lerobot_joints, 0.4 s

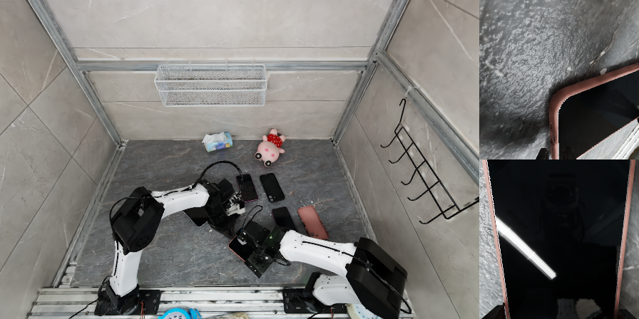R joints 54 74 35 -42 0 6, 126 -133 25, 9 12 -99, 74 -67 -2, 72. L joints -44 119 82 -52 33 -3, 215 -25 29, -37 -39 -84, -54 -64 54, 12. Camera -117 -57 888, 64 -1 -77, -1 -100 0
{"right_j1.pos": 54.5, "right_j2.pos": 74.4, "right_j3.pos": 34.9, "right_j4.pos": -42.1, "right_j5.pos": 0.4, "right_j6.pos": 6.3, "right_grip.pos": 78, "left_j1.pos": -43.9, "left_j2.pos": 118.9, "left_j3.pos": 81.7, "left_j4.pos": -52.2, "left_j5.pos": 32.8, "left_j6.pos": -3.3, "left_grip.pos": 13}

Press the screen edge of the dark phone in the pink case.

{"right_j1.pos": 54.6, "right_j2.pos": 76.3, "right_j3.pos": 33.1, "right_j4.pos": -40.7, "right_j5.pos": 2.2, "right_j6.pos": 6.8, "right_grip.pos": 78, "left_j1.pos": -44.5, "left_j2.pos": 119.4, "left_j3.pos": 81.4, "left_j4.pos": -51.3, "left_j5.pos": 32.7, "left_j6.pos": -3.5, "left_grip.pos": 12}
